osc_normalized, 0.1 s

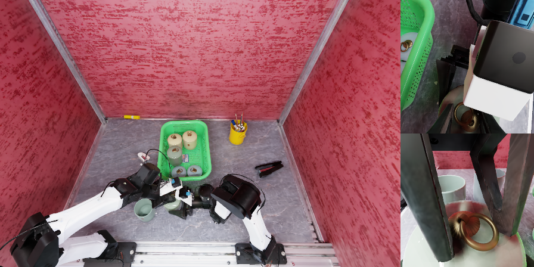R 192 64 58, 6 98 -20, 100 -6 0, 82. L 197 65 117, 14 -62 -77, -97 -26 3, 29. Camera -96 -51 923, 62 0 -78, 1 -100 1

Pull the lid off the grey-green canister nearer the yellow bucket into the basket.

[-0.004, -0.003, -0.005, 0.000, 0.005, 0.005, 0.07, 0.061, 0.068, 0.048, -0.018, -0.010, 0.080, 0.62]
